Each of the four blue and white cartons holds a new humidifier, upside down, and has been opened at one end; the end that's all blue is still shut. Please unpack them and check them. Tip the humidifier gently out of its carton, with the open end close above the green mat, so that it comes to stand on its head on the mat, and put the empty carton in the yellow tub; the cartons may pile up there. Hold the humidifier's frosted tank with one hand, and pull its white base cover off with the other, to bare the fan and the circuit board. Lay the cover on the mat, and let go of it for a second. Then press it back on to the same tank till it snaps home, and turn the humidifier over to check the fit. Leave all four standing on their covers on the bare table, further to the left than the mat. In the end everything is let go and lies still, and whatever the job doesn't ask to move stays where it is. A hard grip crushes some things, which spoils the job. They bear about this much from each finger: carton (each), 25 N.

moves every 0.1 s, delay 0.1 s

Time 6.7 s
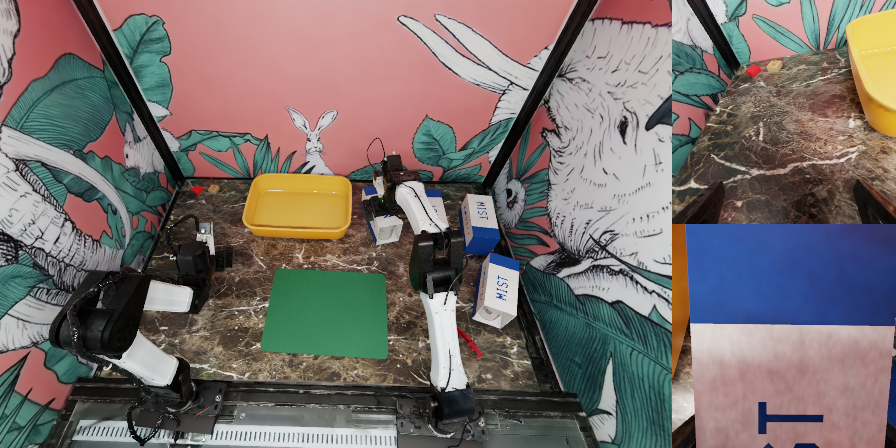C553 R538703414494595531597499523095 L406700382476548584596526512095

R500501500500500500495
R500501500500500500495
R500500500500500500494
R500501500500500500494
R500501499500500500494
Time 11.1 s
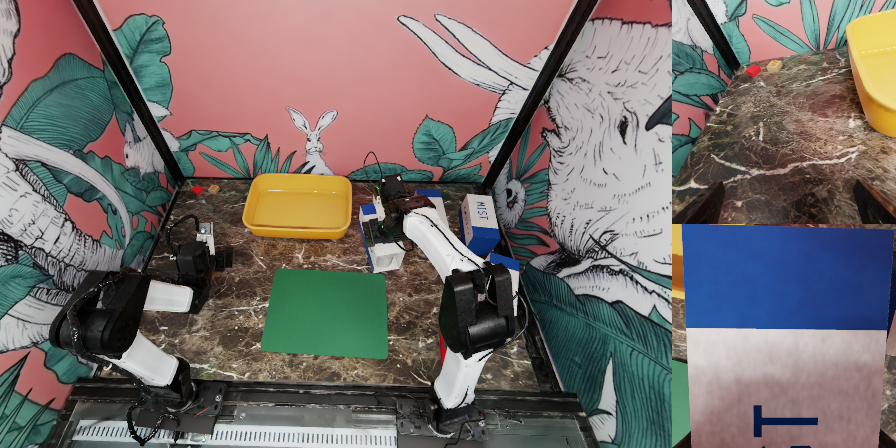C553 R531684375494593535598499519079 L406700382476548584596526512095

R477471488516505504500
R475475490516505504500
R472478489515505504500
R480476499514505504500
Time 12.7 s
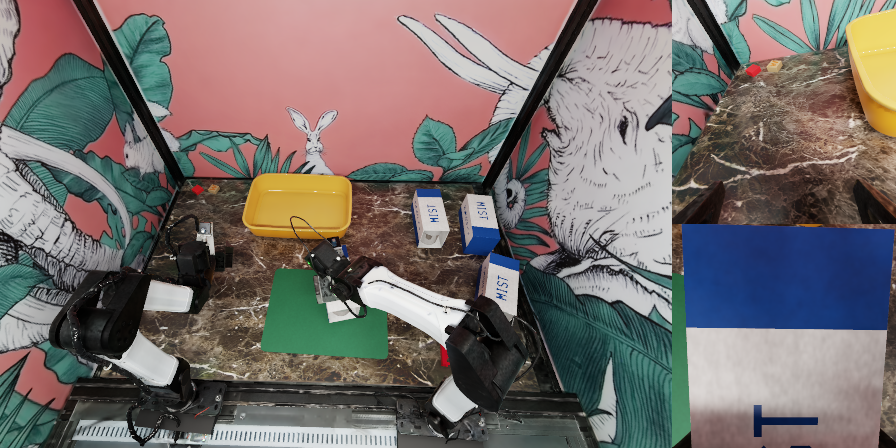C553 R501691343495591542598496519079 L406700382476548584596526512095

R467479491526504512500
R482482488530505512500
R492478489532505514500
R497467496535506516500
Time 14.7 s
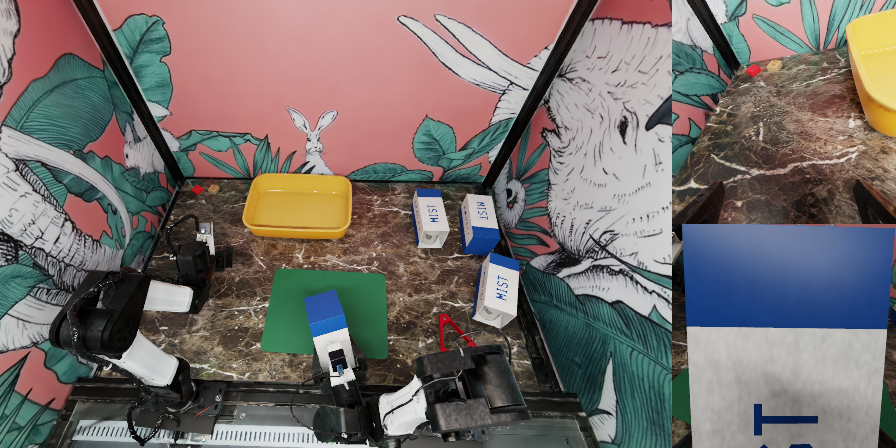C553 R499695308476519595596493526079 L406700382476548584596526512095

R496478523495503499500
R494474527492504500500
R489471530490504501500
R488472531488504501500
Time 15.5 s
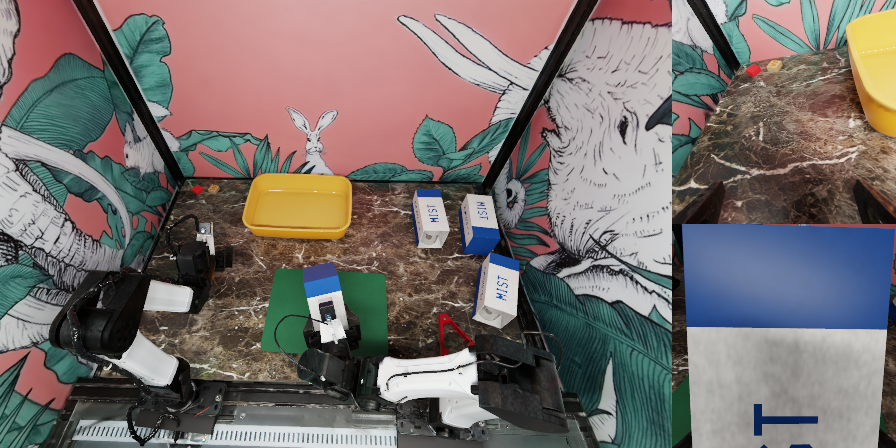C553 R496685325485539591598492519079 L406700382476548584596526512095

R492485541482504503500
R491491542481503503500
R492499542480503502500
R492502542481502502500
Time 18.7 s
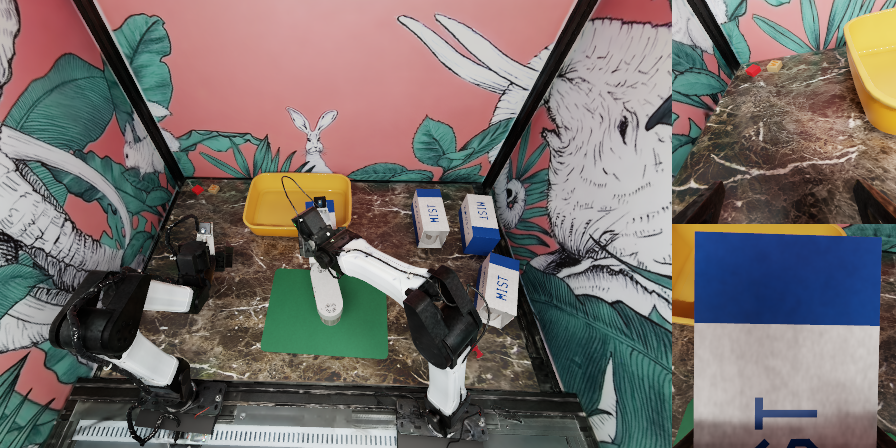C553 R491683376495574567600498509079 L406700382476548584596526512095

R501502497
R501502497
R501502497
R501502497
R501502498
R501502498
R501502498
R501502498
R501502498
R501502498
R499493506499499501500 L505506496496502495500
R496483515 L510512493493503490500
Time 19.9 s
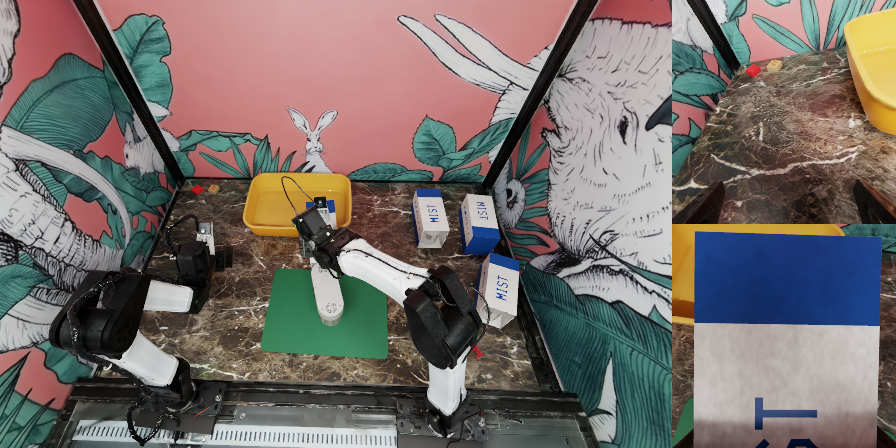C553 R491683376496575566600497509079 L406701382477548584596526512095

R493476520499499508500 L517507490492505484500
R491476524500499514500 L523497491493506479500
R494489515498499519500 L526487491495507475500
R493499507496499523500 L528484493495507473500
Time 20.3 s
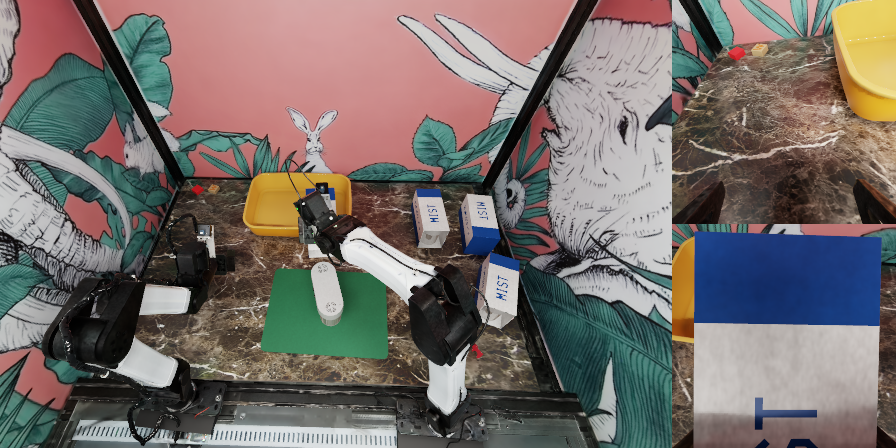C553 R491675382490574566599506509079 L411702378489557581599511506095

R491499502497499527500 L529486492494507472500
R489494500499499530500 L528487492493507471500
R488484501501499533500 L527486491493507471500
R486477504503499535500 L527484491493507471500
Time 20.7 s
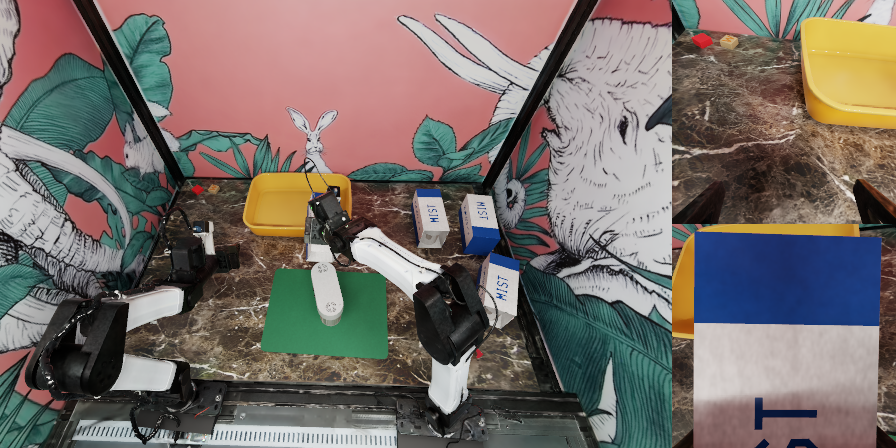C553 R492680380478577560597523506079 L419698376507561579599488500095

R486475505504499536500 L527482492494508471500
R486476505504499535500 L527480492494508471500
R486476504504499535500 L527480492495508471500
R486475504504499535500 L528477493495508471500
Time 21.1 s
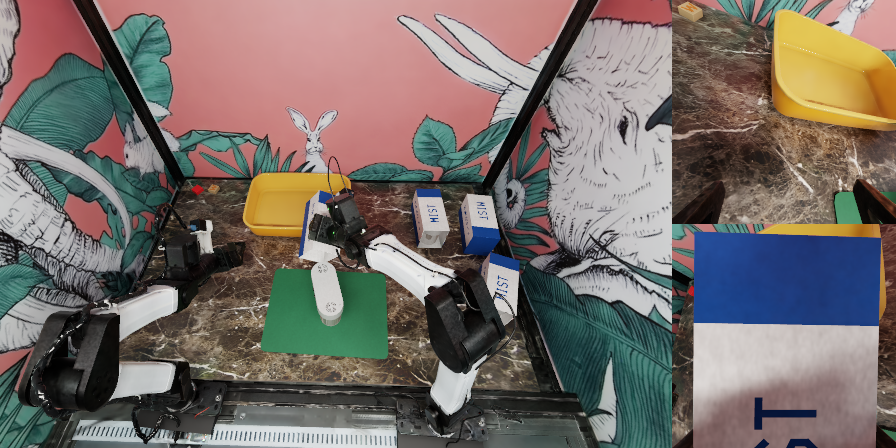C553 R492678380459570559587549502079 L426695374528561574593462496095

R487474503504499535500 L528475493496508471500
R486473502504498535500 L526474494496508472500
R487472501504498535500 L526472494497508472500
R489470501505498536500 L526470494497508471500
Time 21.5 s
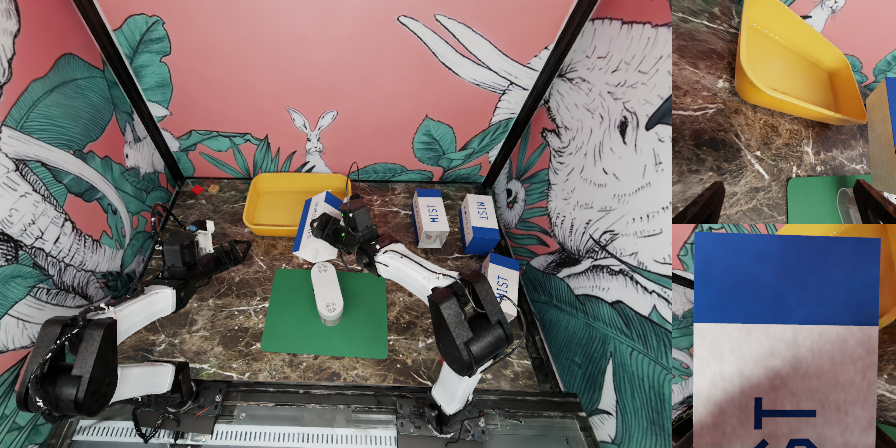C553 R491679380444558559571571497079 L434692371548556568579439494095

R491467502506499536500 L525467495499508471500
R491465502506499535500 L525466495500508471500
R491463502507498535500 L524468494500508471500
R492465501507498535500 L524472492499509472500
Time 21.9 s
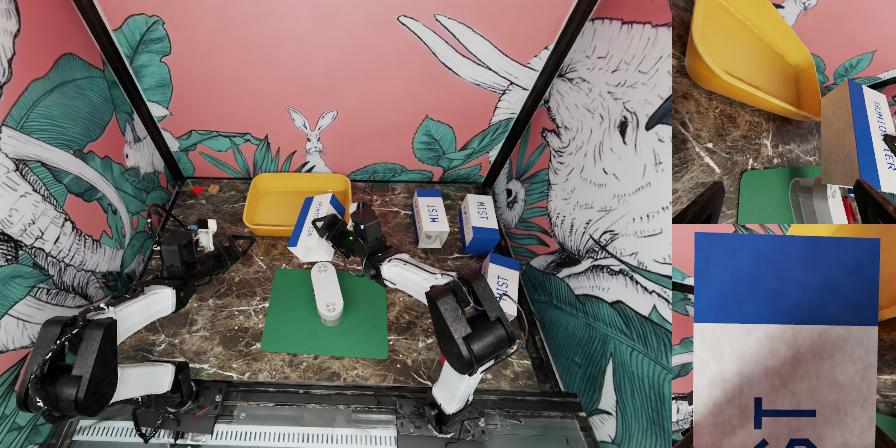C553 R490677379431542559548588493079 L441685369565543563560420493095

R495474500505498533500 L525478490497509473500
R496485499503498530500 L525480489496510473500
R496489499503498522500 L526480488497510473500
R497488499505498515500 L526479487497510474500
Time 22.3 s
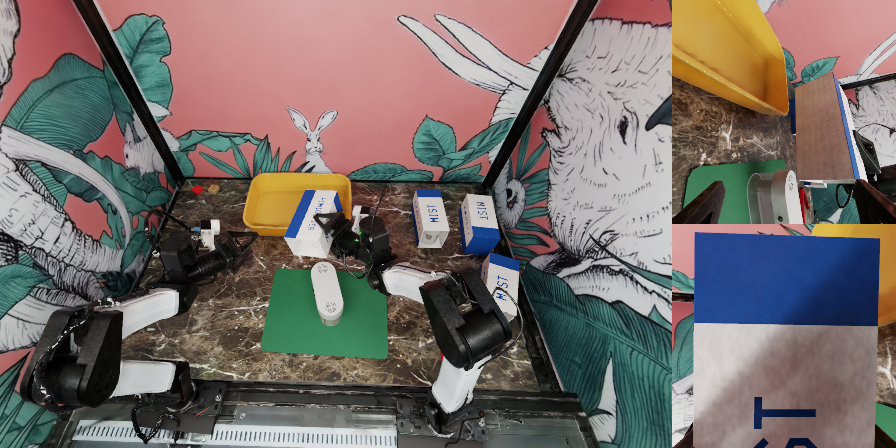C553 R489674379423523560522597492079 L448680367577527557537407494095

R498484499506498510500 L525479487497510474500
R499485499507498507500 L524478487498509474500
R499491498505498504500 L524482488497508476500
R499494498505498503500 L523484489497508478500
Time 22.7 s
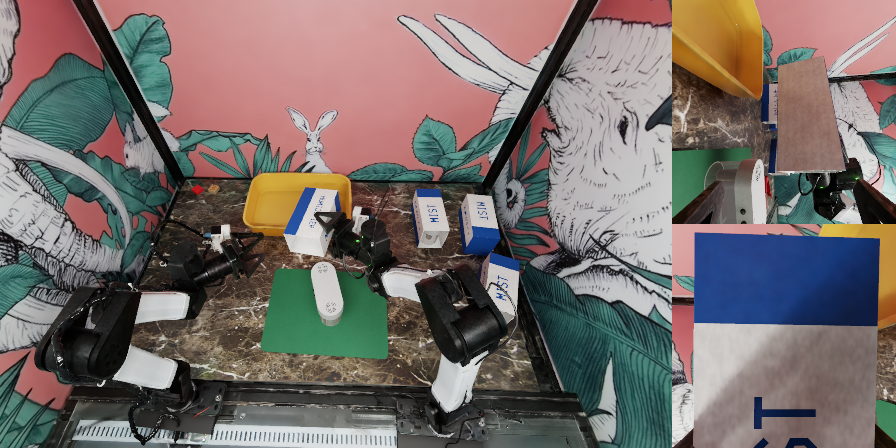C553 R489672379422516560514599493079 L455678364586512550514401500095

R500496499504498502500 L517482492500506483500
R500497500504499502500 L512482497502503488500
R500498500 L510484499503502493500
R500498500 L510488501503501495500
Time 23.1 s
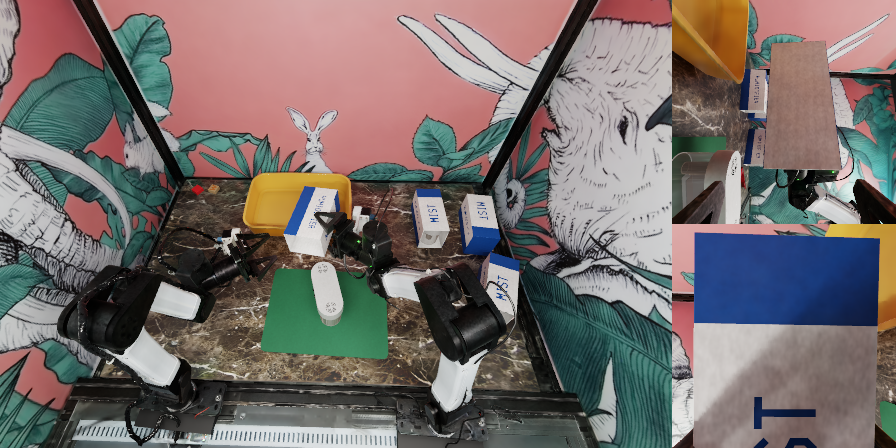C553 R489671379421512560512599496079 L461675362590499544498400503095

R499498500 L509492503502501497500
L508492506502500497500
L508491507503500498500
L507491507503499498500
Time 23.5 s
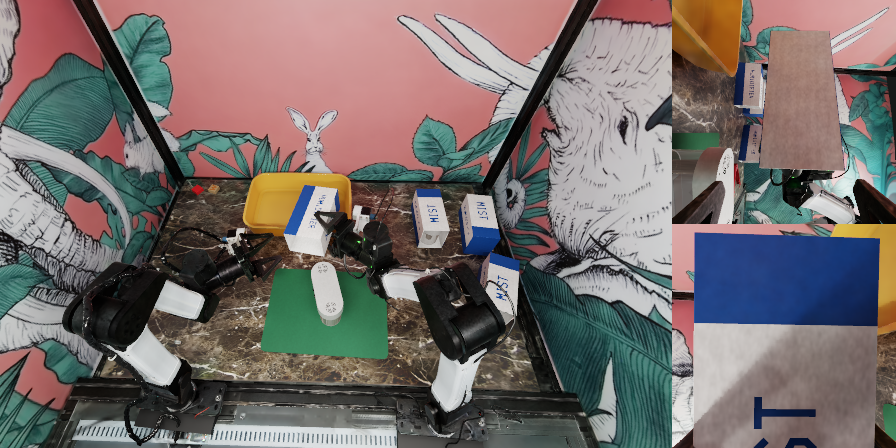C553 R489671379421511560511599497079 L464675362591498542496400504095

L505493506503499498500
L502494505502499498500
L501494504
L501493503503499499500
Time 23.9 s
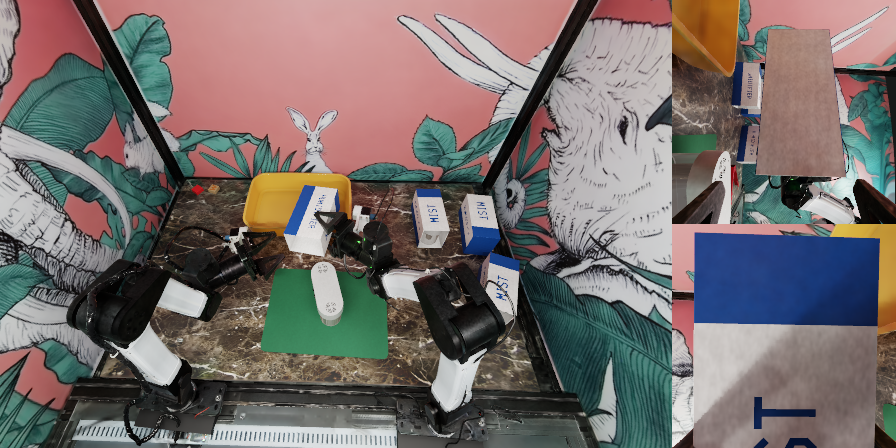C553 R489671379421511560511599497079 L465675363591498542495400504095

L501492503503499499500
L501492503503499499500
L501493503503499499500
L501495502
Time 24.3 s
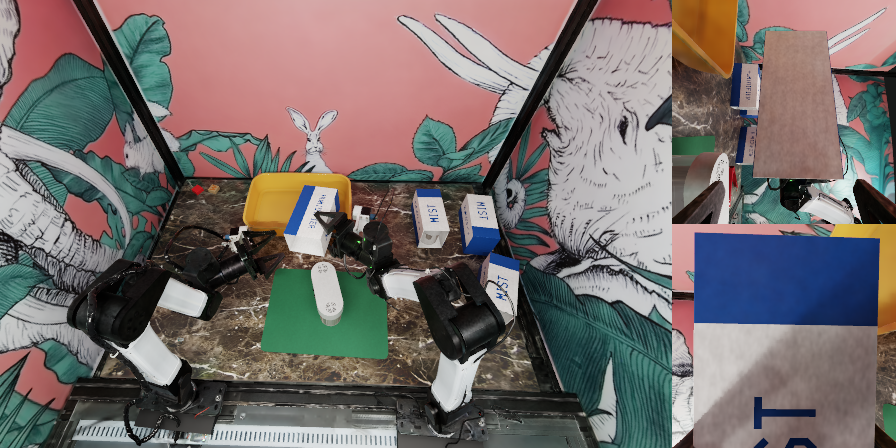C553 R489671379421511560511599497079 L465674364590497543495400503095

L500497501
hold
hold
hold
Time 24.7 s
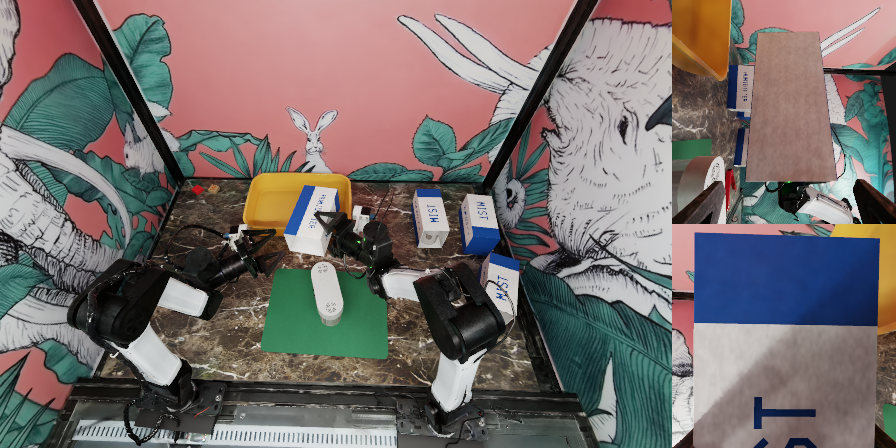C553 R489671379421511560511599497079 L465673364590495543494400501095

L505501502500503499500
L510501505501505497500
L517500509501505497500
L522499509501504498500
L516496504
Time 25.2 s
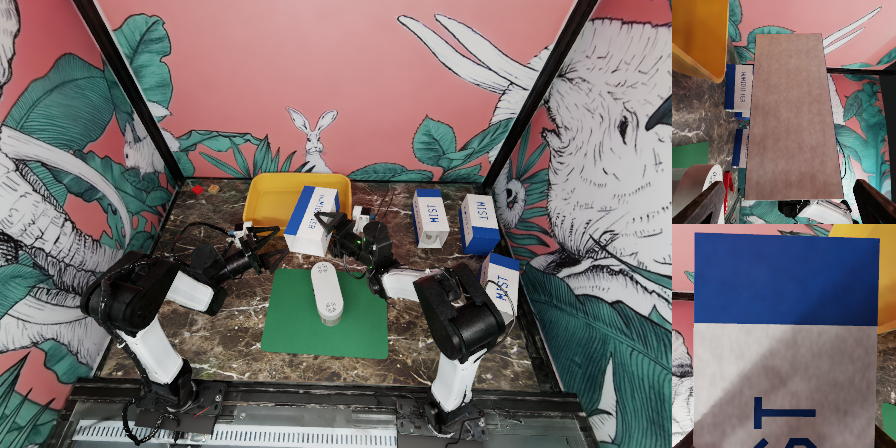C553 R489671379421511560512599497079 L468674367591493541492400501095

L514497505
L512501507
L514502509
L510504507497499501500
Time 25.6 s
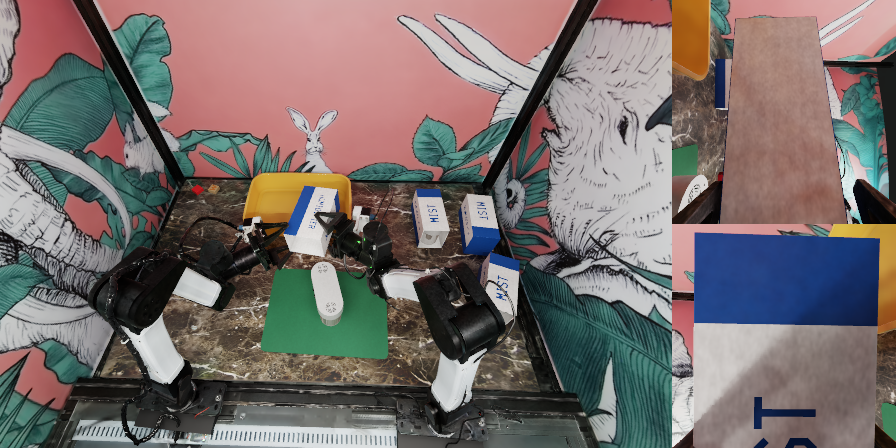C553 R489671379421511560512599497079 L475670368592490538490401498095

L507507507497499502500
L507508506497499502500
L508507506497499502500
L509507506497499502500
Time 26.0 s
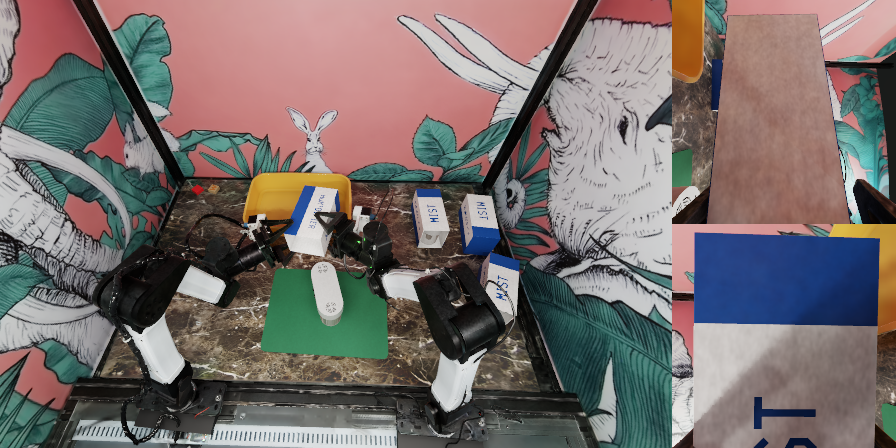C553 R489671379421511560511599497079 L477670370592490538490400498095

L508507506498499502500
L508507506498500502500
L505507505
L503508503498500502500
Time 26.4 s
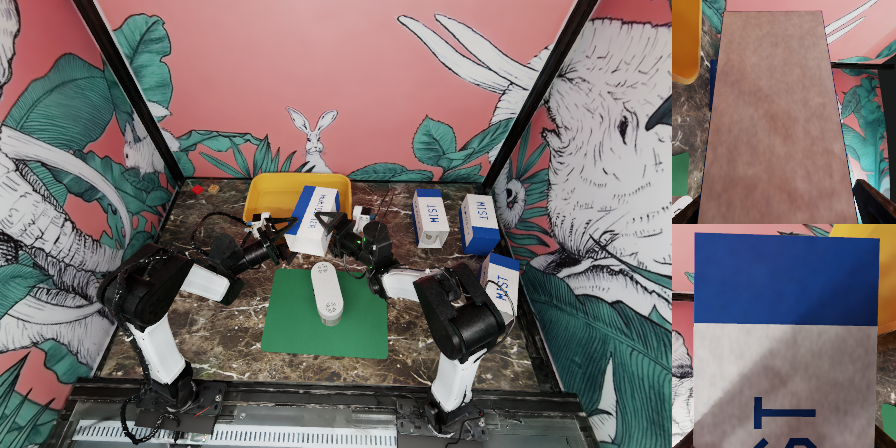C553 R489671379421511560511599497079 L479670371592490539490401499095

L501508502498499502500
L501508501
L501508501
L501508501
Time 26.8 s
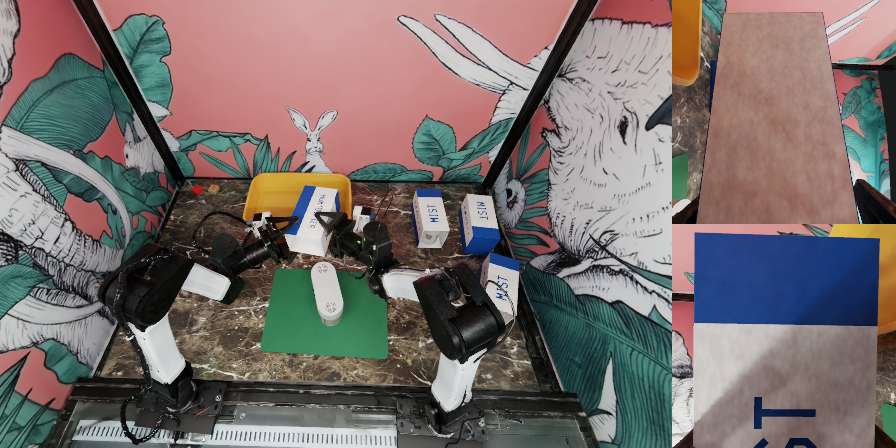C553 R489671379421511560512599497079 L479670372592490539490401499095

L501507501
L500506500
L500503500
hold
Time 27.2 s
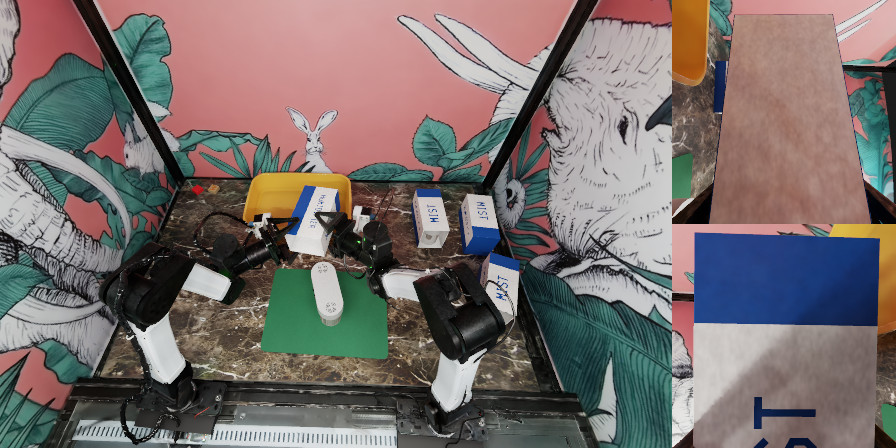C553 R489671379421511560512599497079 L480672372592492540492400501095

hold
L500500499500501500495
L500500500500501500495
L500500500500501500494
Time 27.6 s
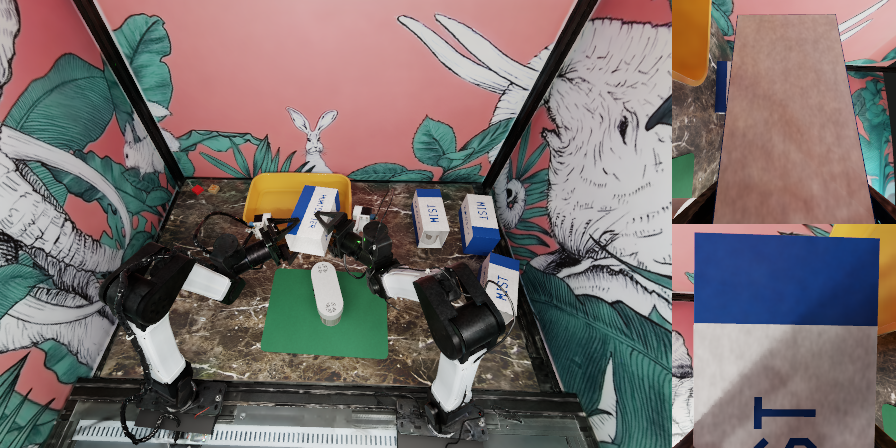C553 R489671379421511560511599497079 L480672372592493540492400501092

L500500500500500500494
L500499500500500500494
L500499500500500500494
L500499500500500500494
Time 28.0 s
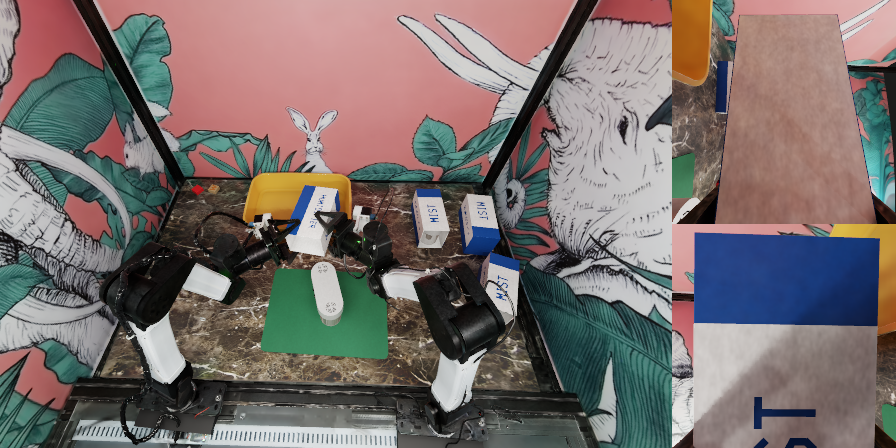C553 R489671379421511560512599497079 L480672372592493540492400501084

L500499500501500500494
L500499500501500500494
R500498500 L500499500501500500495
R500498500
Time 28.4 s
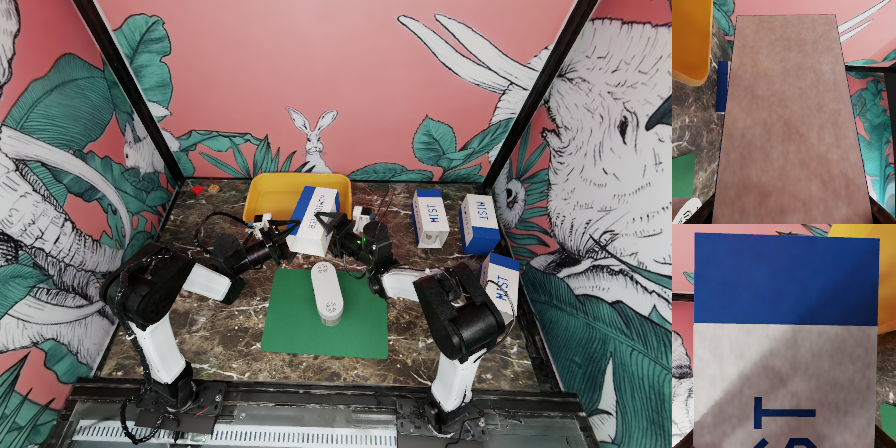C553 R489671379421512560512599496079 L480672372592493540492400501079

hold
L500499500501500500507
hold
hold
hold
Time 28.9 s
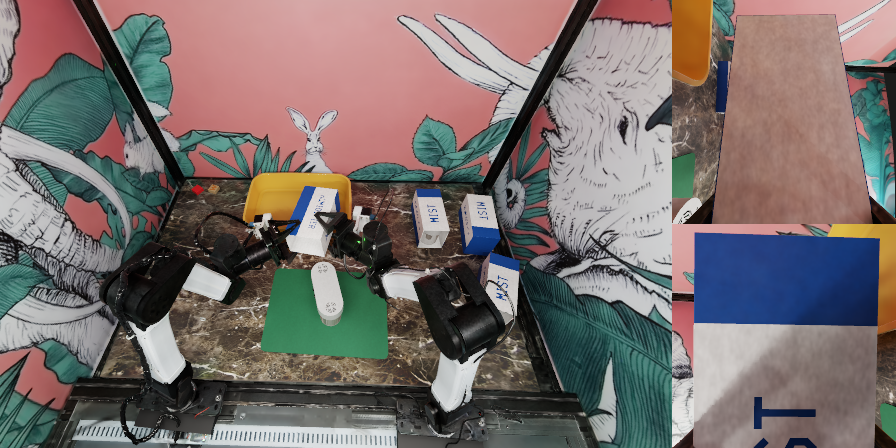C553 R489671379421512560512599497079 L480672372592493540492400501079

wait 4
R500498499500500500517
R500498499500499500517
R503499495500499500511 L501504499498501501500
R507499490 L502508498497502503500
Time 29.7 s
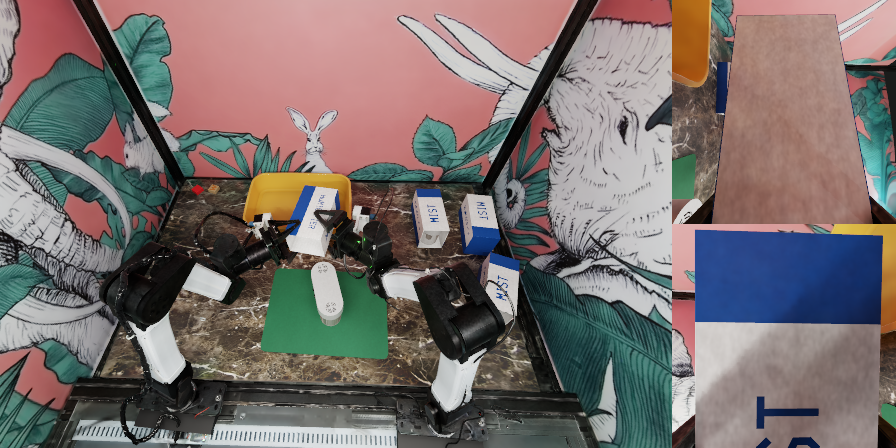C553 R489671379420511560512599497094 L480672372592493540493400500079

R519502482499500498500 L498516501496503508500
R531505474499501496500 L494523504494504512500
R530504478499502495500 L494519504495504511500
R528502479502503492500 L481517515495500513500
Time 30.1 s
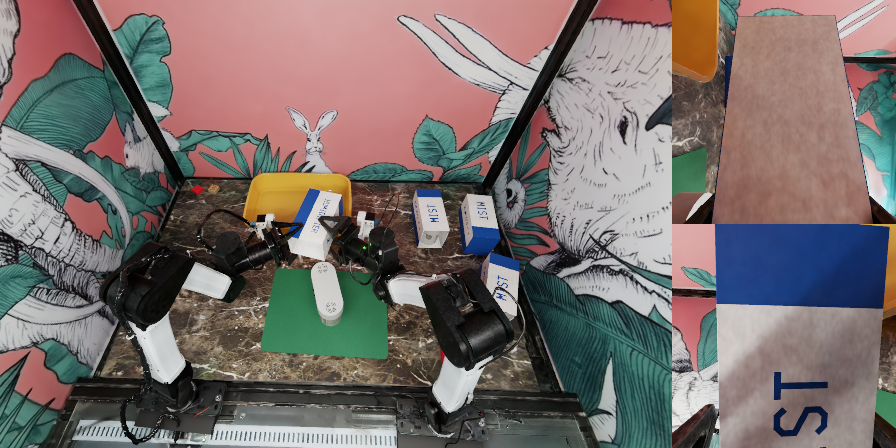C553 R493673374420513558513599495095 L481675372594499535498400500079

R526502478503503489500 L471516523496497516500
R527504476504504488500 L465516528496496518500
R524510473503504485500 L466508527499497518500
R521520471501504481500 L470502523501500517500
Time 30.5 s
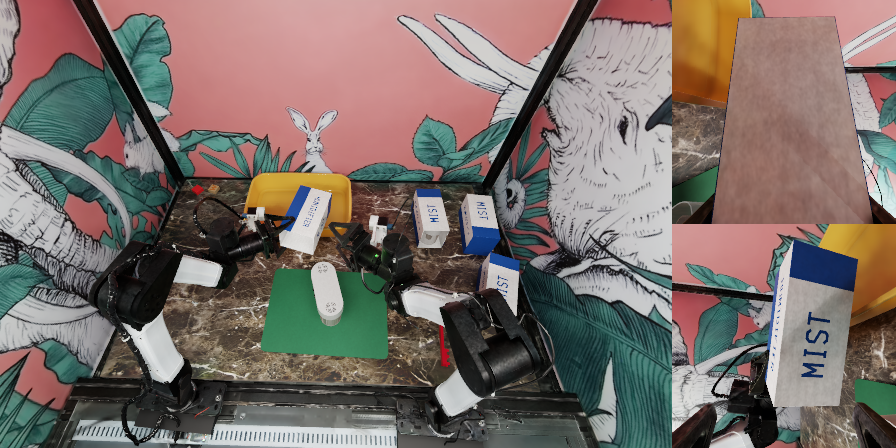C553 R500670368422515561520598501095 L472679381591513540513401502079

R520525469500504479500 L470500523501500517500
R521525465501505476500 L469500524501499520500
R522527461501505473500 L469500524501499522500
R518528467499505477500 L477500514501500518500
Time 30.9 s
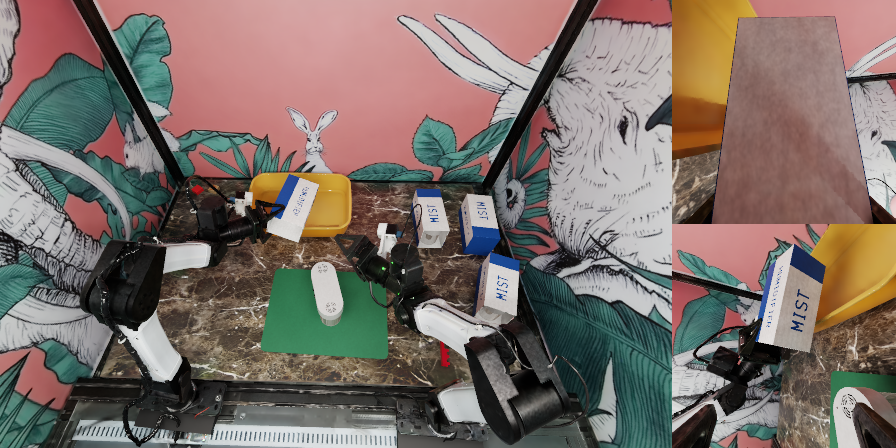C553 R505670359427523564535594507095 L462679392586527543530405498079

R521529466500506475500 L478502512501499520500
R524532464500507472500 L479506511500497523500
R525531459502508470500 L480504513501496526500
R526527460505509469500 L480502513502495528500
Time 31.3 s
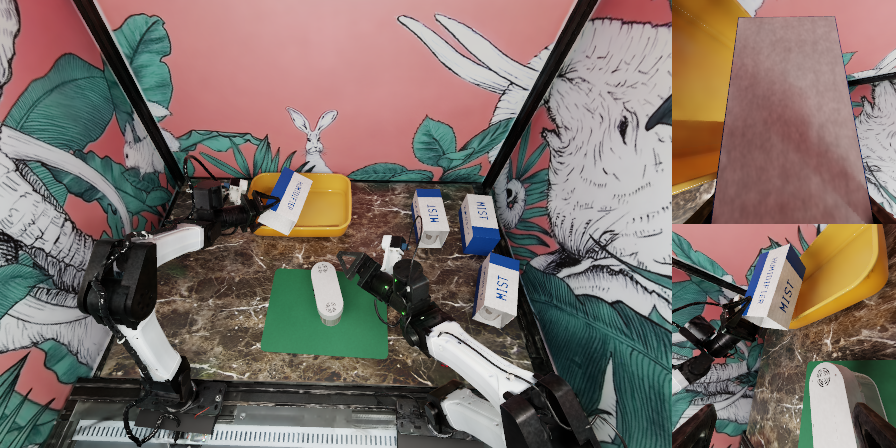C553 R509670346435531569554583513095 L456677399578543546551414493079

R523530466505510468500 L480507510501495529500
R522534471505511467500 L482511507500495529500
R516536476505511468500 L482511507499495530500
R513537479506511469500 L485512507499495530500
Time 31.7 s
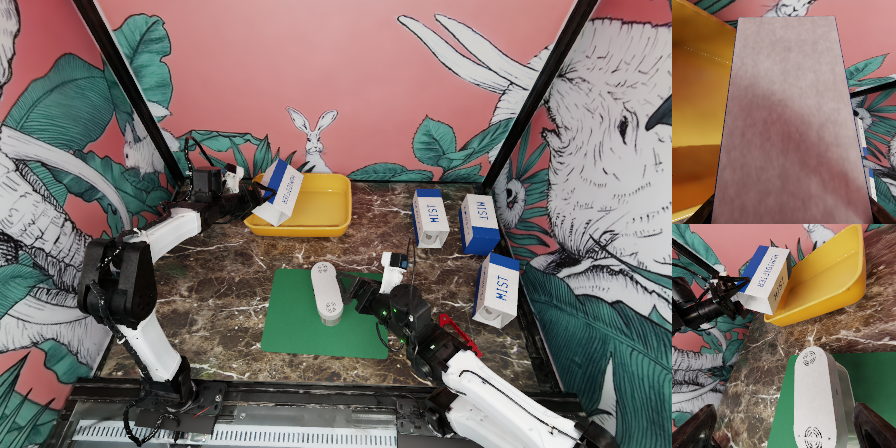C553 R510670337443535575569569520095 L451676404564556552570429491079

R507539483506510469500 L485513508499495530500
R504540486506509468500 L484514508499495530500
R502541489506509468500 L483513508499494530500
R501541490507509468500 L482510509500494530500
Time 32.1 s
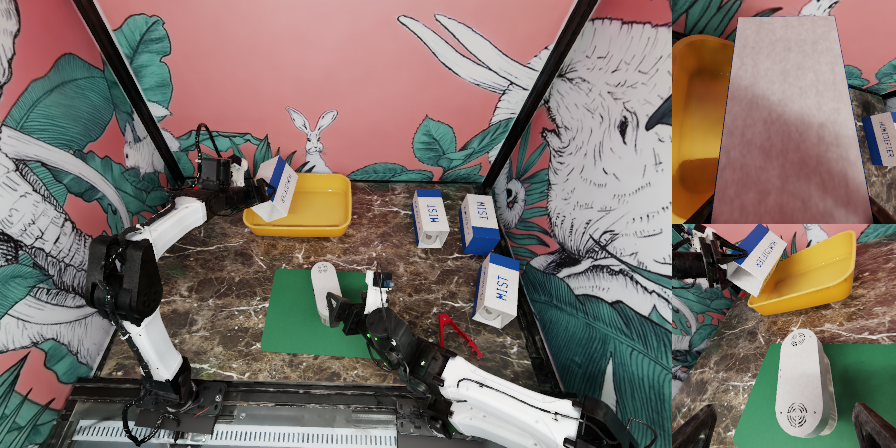C553 R505677329454542578584548524095 L448677409545570556587452490079

R501533492510509470500 L482508509501494530500
R501526493512509472500 L482506509501494530500
R498519494513509474500 L484504512503494528500
R495516494514508475500 L487502514504494526500
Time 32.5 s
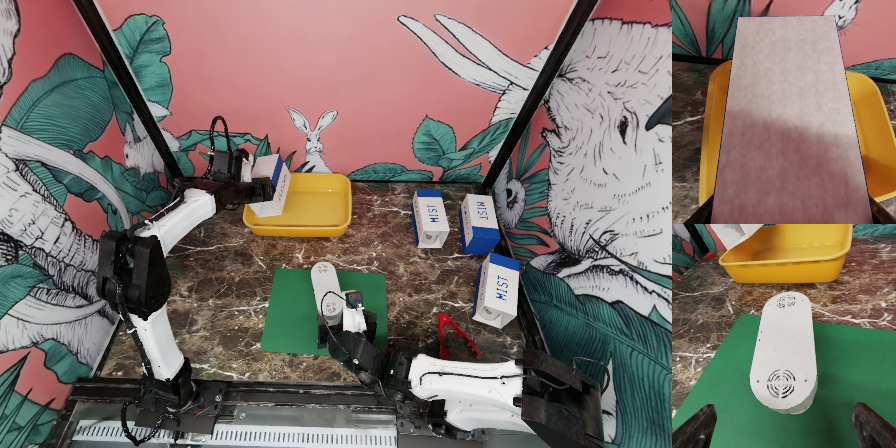C553 R500693324471551581596514525095 L445677414521577561598481491079

R500507498511508483500 L490509513505495521500
R509500502509507490500 L493515513505495517500
R514495505506507495500 L493529507502496512500
R513496504505505496500 L494540504500496508500
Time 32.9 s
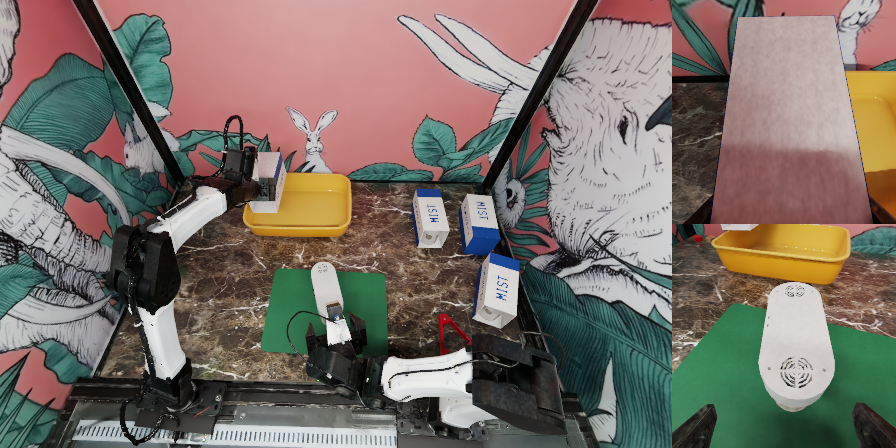C553 R498695323479548585597502523095 L444680418506576565600499492079

R512497502504504496500 L494546499498496505500
R511498502503504496500 L495544497498497503500
R510499501502503497500 L497535497499497502500
R508501500501502497500 L498526498
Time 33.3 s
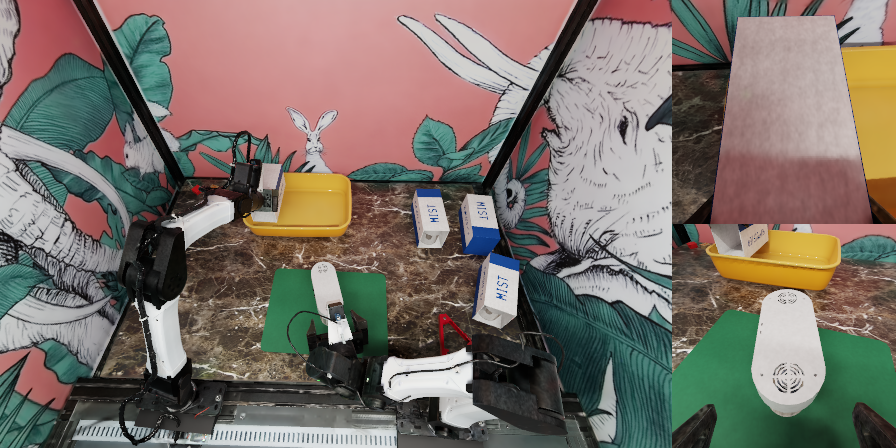C553 R499694323481546587598500521095 L443692417502578563600503493079

R505502499 L498520499500497501500
R504503499 L498518498
R502504498 L498518497
R501503499 L497519495498498501500
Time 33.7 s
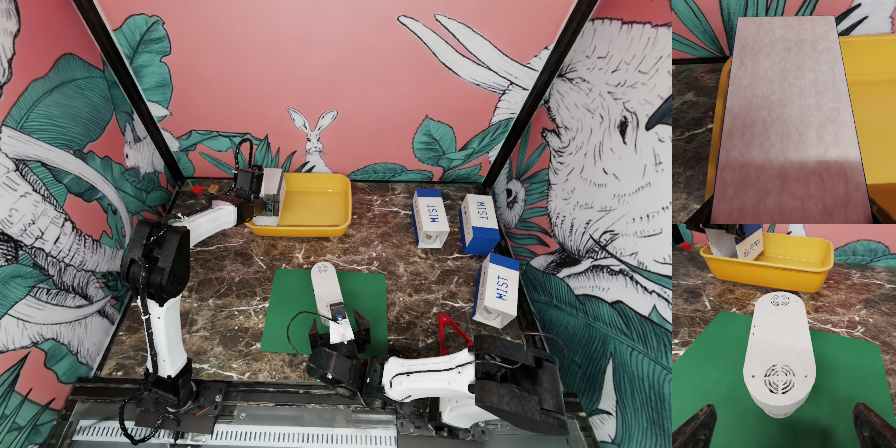C553 R500694324484545588598498519095 L443697418502577564600503493079

R500502499 L497519495498498501500
R500502499 L497518495497498501500
R500502499 L497518495497498501500
R500502499 L497516495498498501500
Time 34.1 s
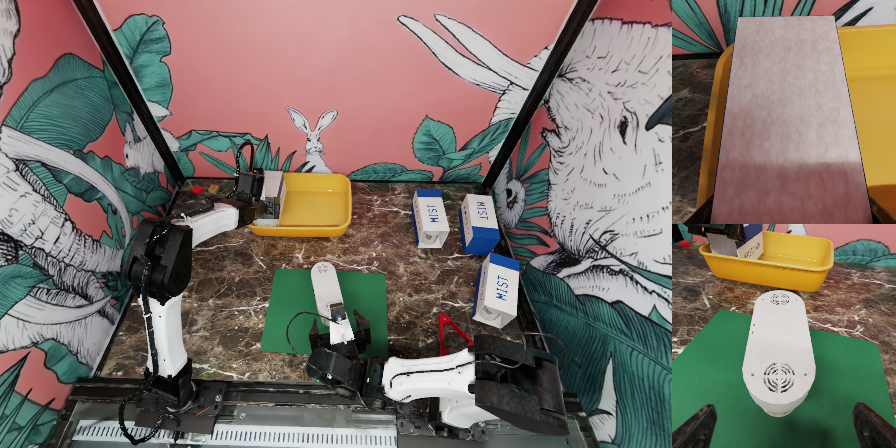C553 R500694323484546588598497519095 L443700418502577563600503493079

L497513494498498501500
L497511494498498500500
L497510495498497500500
L497510495498497500500
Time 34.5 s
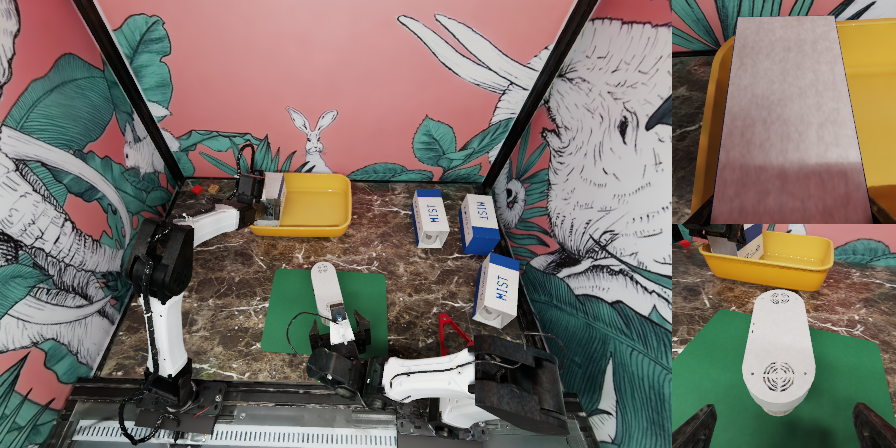C553 R500694323484546587598498519095 L443701418502577563600504493079

L497510494498497500500
L498509495498498500500
L498506497
L500502499
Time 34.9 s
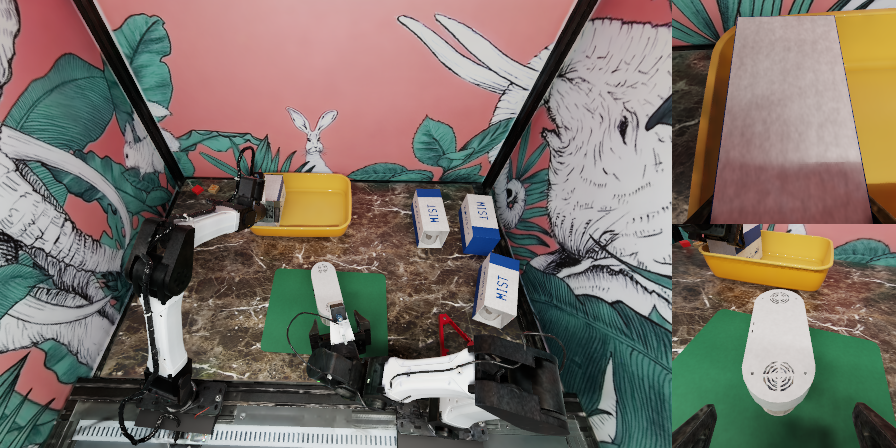C553 R500694323484546587598498519095 L442703417501578563600504494079

L500502499
L500502499
L500502499
L500502499
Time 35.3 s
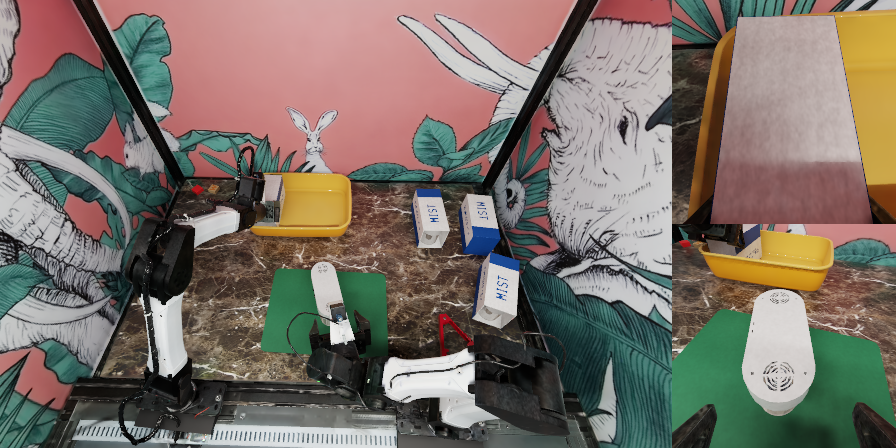C553 R500694323484546587598498519095 L442703417500578563600504495079

L500502499
L500502499
L500502499
L500502499
L500502499
L500502499
L500502499
L500502499
hold
L500503498498500501514
L499504497498500501512
L499500494497500501507
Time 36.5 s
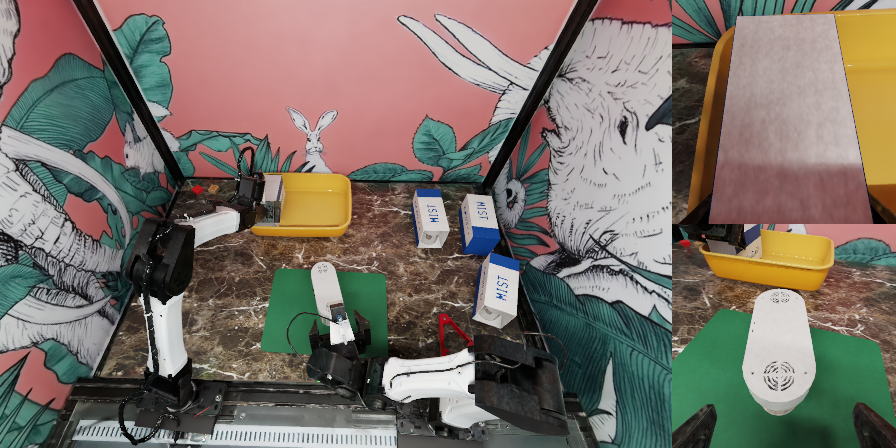C553 R500694323484546587598498520095 L442704416500579562600504495090

L498493491496500501500
L498475490498499501500
L497461488499499500500
L496450478
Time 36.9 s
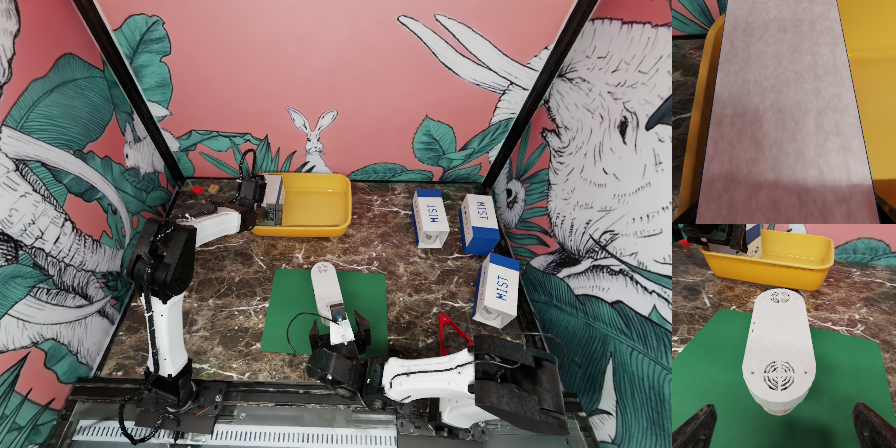C553 R500694323484546587598498520095 L442705415500580560600505494090

L494440472503497499500
L496445464503496498500
L497458457500495499500
L497473459498495499500
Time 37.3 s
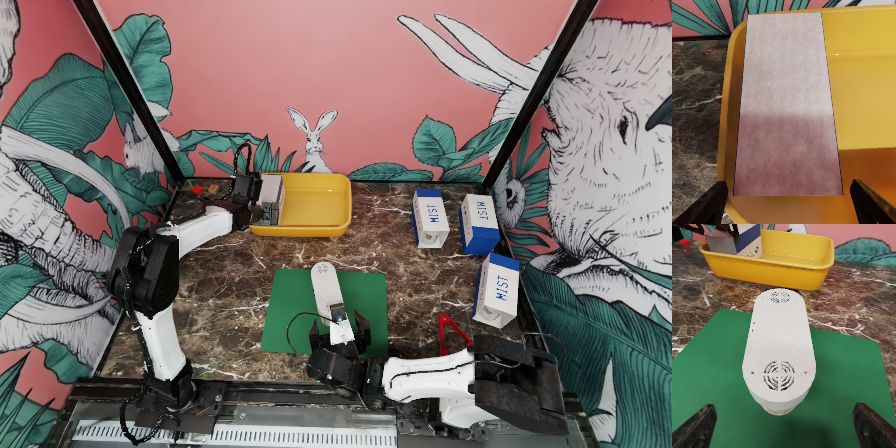C553 R500694323484546587598498520095 L442694406499581559600504495090

L501483458494494499500
L504485457493494498500
L507484457492493498500
L513483457491493497500
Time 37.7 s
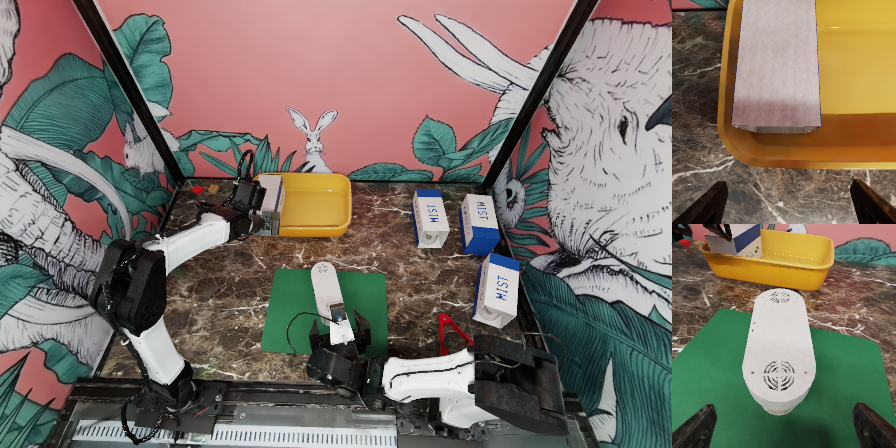C553 R500694323484546587598498520095 L445692393498585553600504498090

L517483459490492497500
L520484460490492497500
L523480464490492496500
L525477467490491496500
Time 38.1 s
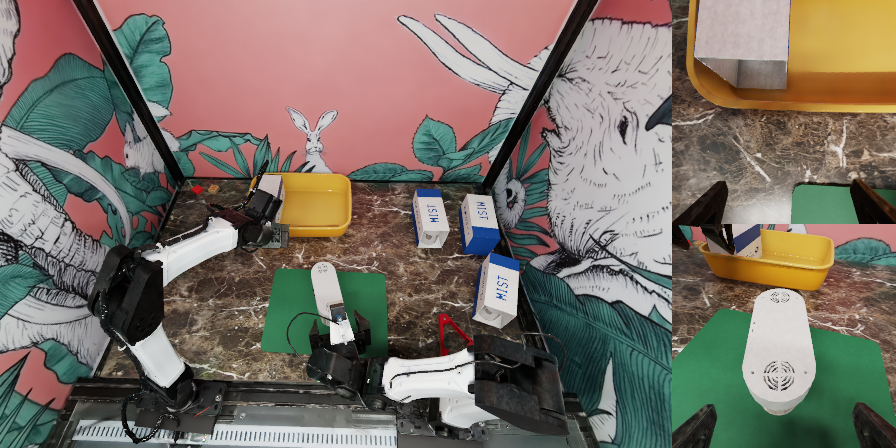C553 R500694323484546587598498520095 L454693378498592540600502501090

L525478468490491496500
L515484476492492497500
L514492474490493498500
L517494471488493498500
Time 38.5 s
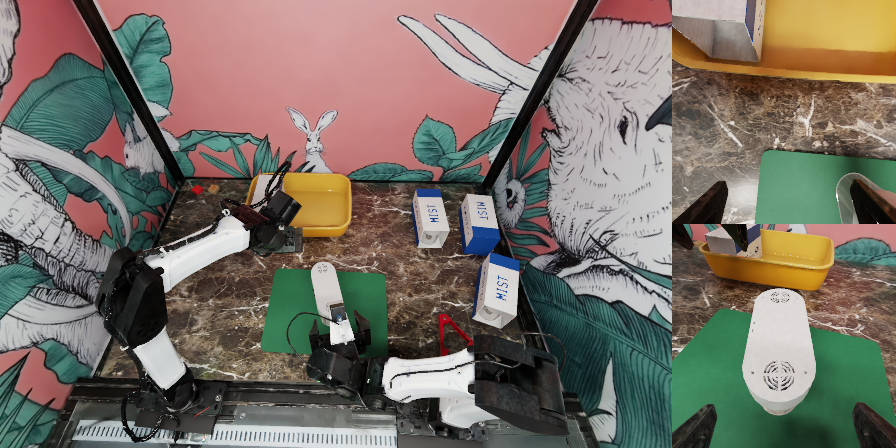C553 R500694323484546587598498520095 L463689370499595533600499506090

L526491468486493497500
L521489474490495497500
L519490472489494497500
L519492469487494497500
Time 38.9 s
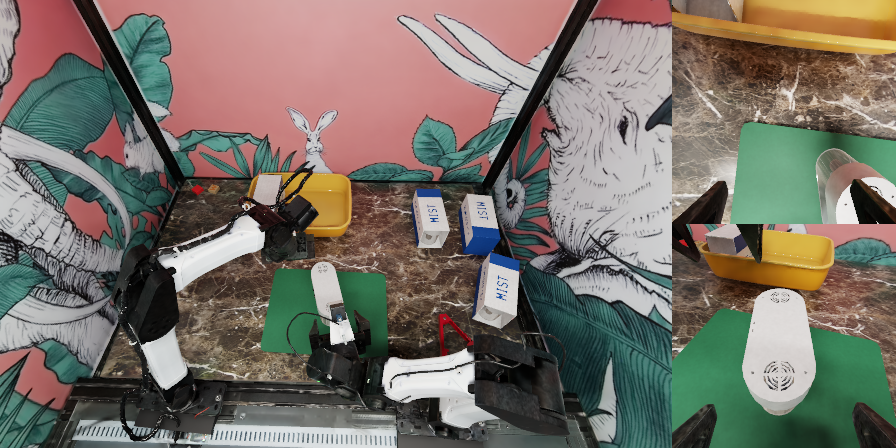C553 R500694323484546587598498520095 L471689364500597524600498509090

L526491466486493496500
L520491473489495497500
L520490472489495497500
L521490473489496497500
